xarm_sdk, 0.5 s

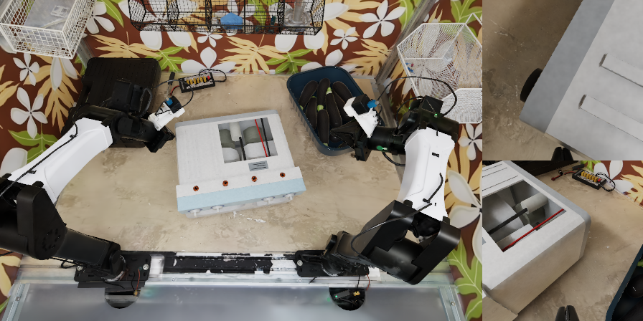R 278 -295 250, 49 71 -50, 82 -57 -1, 0. L 340 152 150, 34 -46 -82, -80 -61 0, 0. Camera -113 -36 834, 48 -2 -88, -2 -100 1
right.set_servo_cartesian([278.5, -294.5, 249.7, -178.9, -60.2, 54.2])
right.set_gripper_position(0)
left.set_servo_cartesian([340.3, 151.7, 150.1, 179.8, -34.8, -52.5])
left.set_gripper_position(0)

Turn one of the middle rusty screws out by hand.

right.set_servo_cartesian([279.1, -294.9, 248.7, -178.9, -60.1, 54.2])
left.set_servo_cartesian([346.3, 117.6, 158.6, 180.0, -38.5, -54.9])
